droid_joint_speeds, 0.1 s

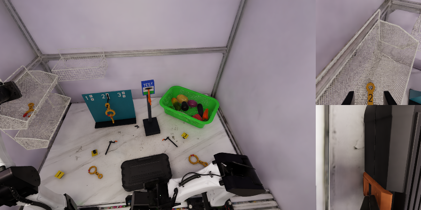R joints 89 83 40 -30 30 -16, 82 -33 47, 49 24 -84, 84 12 53, 0. L joints 29 92 120 -55 4 2, 390 508 431, 80 38 -47, 43 -91 -1, 32. Camera -126 -65 822, 69 -5 -72, -8 -100 -1

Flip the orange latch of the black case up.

[0.28, -0.09, 0.16, -0.41, 0.12, 0.32, 1.00, -0.22, -0.02, 0.07, -0.34, -0.12, -0.01, 0.64]
